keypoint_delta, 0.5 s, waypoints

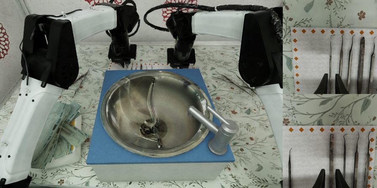R 143 445 579, 3 94 34, 100 -1 -6, 18. L -74 431 587, 2 96 28, 100 0 -6, 12. Camera 486, -1 72 70, 100 2 0

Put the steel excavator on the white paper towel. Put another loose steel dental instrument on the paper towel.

R573450486499503490490503495 L461463485513503491486502495
